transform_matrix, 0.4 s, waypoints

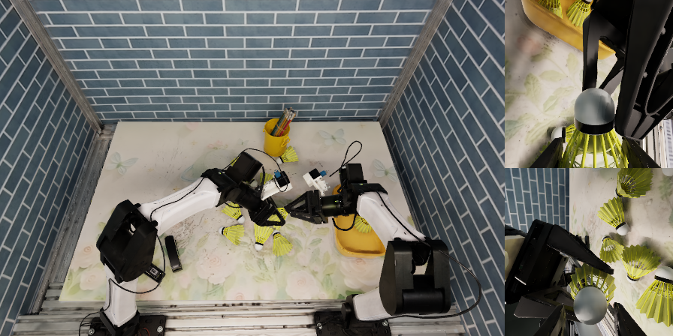R 273 -152 163, 9 91 -40, 8 -41 -91, 43. L 267 -111 140, -19 -74 -64, -87 -18 46, 54. Camera -107 -22 926, 57 -2 -82, -2 -100 1
right matrix: 0.993 0.079 0.087 0.273 -0.048 -0.411 0.911 -0.152 0.108 -0.908 -0.404 0.163; gripper: 0.043
left matrix: 0.460 -0.868 -0.185 0.267 -0.643 -0.182 -0.744 -0.111 0.613 0.462 -0.642 0.140; gripper: 0.054

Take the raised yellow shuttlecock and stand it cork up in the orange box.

right matrix: 0.990 0.072 0.122 0.283 -0.080 -0.427 0.901 -0.147 0.117 -0.901 -0.417 0.159
left gripper: 0.047
